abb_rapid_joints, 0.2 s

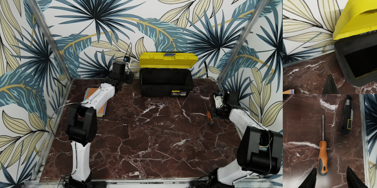R joints -15 91 57 -24 2 -17, 375 -410 98, 50 -16 -85, -2 -99 17, 53. L joints -19 119 101 -11 0 0, 581 106 219, 82 -29 -49, -33 -94 0, 0. Camera -116 48 897, 62 -2 -78, -1 -100 1
T_ROB_R: MoveAbsJ [-15.4,90.6,56.7,-24.3,1.7,-17.1], vmax, fine, tool0;
T_ROB_R: g_MoveTo 52.7;
T_ROB_L: MoveAbsJ [-18.7,118.7,100.8,-10.7,0.4,-0.3], vmax, fine, tool0;
T_ROB_L: g_MoveTo 0.0;

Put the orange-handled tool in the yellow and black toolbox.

T_ROB_R: MoveAbsJ [-20.3,94.1,56.7,-28.3,-7.2,-14.8], vmax, fine, tool0;
T_ROB_R: g_MoveTo 51.9;
